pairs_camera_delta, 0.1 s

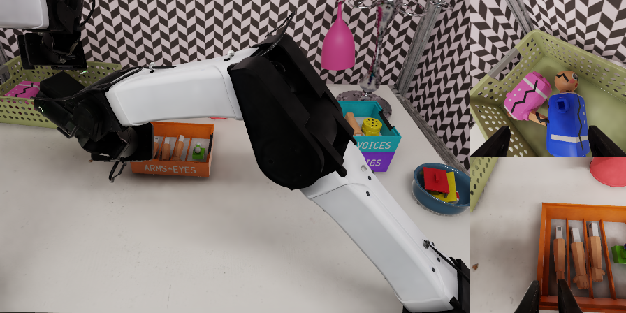R -192 -20 651, -2 6 100, 100 -1 2, 19. L -422 -213 759, -59 9 80, 79 -15 60, 73. Camera 480, 3 -76 -65

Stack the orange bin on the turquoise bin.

R: position x=-11 y=-3 z=+0 rotation rx=+2.9 ry=+1.7 rz=+2.2 grip=+1 | L: position x=+0 y=+0 z=+0
